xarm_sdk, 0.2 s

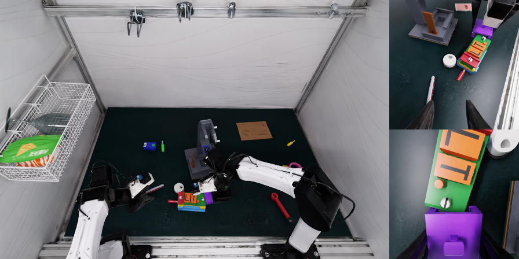R 209 -30 65, -4 25 -97, 98 19 0, 60. L 190 221 124, 37 -67 -64, -88 -48 -1, 46. Camera -121 56 877, 64 -1 -77, -1 -100 1
right.set_servo_cartesian([208.9, -30.2, 64.5, 179.8, -14.5, 101.1])
right.set_gripper_position(545)
left.set_servo_cartesian([189.9, 221.4, 123.7, -179.5, -49.9, -61.8])
left.set_gripper_position(415)

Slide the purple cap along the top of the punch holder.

right.set_servo_cartesian([205.1, -18.5, 64.8, 180.1, -14.7, 100.8])
right.set_gripper_position(512)
left.set_servo_cartesian([189.9, 221.5, 123.4, -179.5, -49.8, -61.8])
left.set_gripper_position(420)
